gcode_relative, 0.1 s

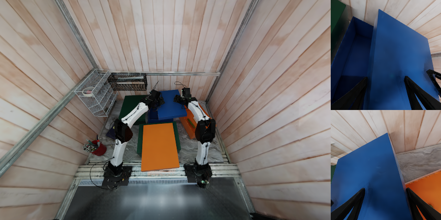R 555 -186 216, 72 24 -65, -3 -93 -38, 87. L 520 -2 214, 68 -24 -69, 17 -87 47, 74. Camera -118 -50 874, 64 -1 -77, -1 -100 0

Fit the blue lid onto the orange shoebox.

T1 G91 G1 X-1.5 Y-9.1 Z0.7 A0.0 B-0.1 C0.4 S86.9
T2 G91 G1 X-4.0 Y-8.8 Z3.0 A-1.0 B-0.4 C-0.6 S73.4
